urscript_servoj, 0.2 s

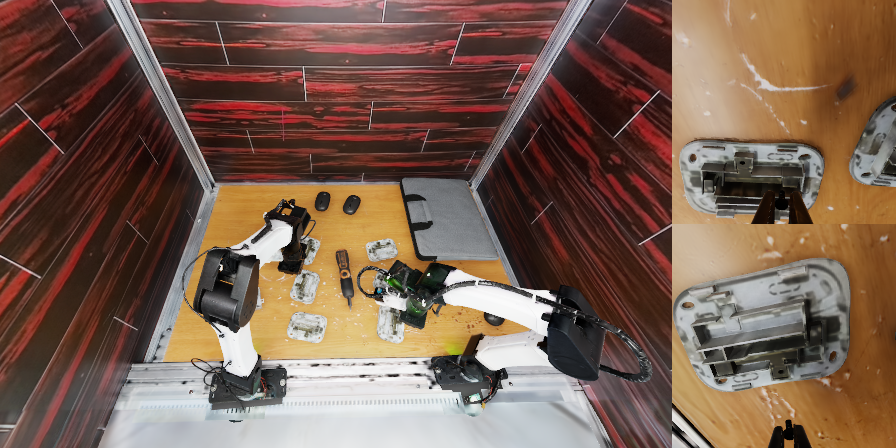R joints 47 77 46 -57 1 -16, 138 -151 61, 1 1 -100, 90 -44 1, 7. L joints -22 106 76 -59 1 -97, 312 180 58, -1 0 -100, 97 -26 -1, 6. Camera -109 90 862, 60 -5 -80, -7 -100 1
servoj([0.8269, 1.3399, 0.8044, -0.9920, 0.0218, -0.2737]) # right
rq_move(236) # right
servoj([-0.3835, 1.8526, 1.3263, -1.0285, 0.0135, -1.6957]) # left
rq_move(237) # left

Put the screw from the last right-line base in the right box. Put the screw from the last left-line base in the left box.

servoj([0.7074, 1.3015, 0.7974, -1.0333, 0.0169, -0.2614]) # right
rq_move(244) # right
servoj([-0.3255, 1.7457, 1.2574, -1.0686, 0.0139, -1.7148]) # left
rq_move(245) # left
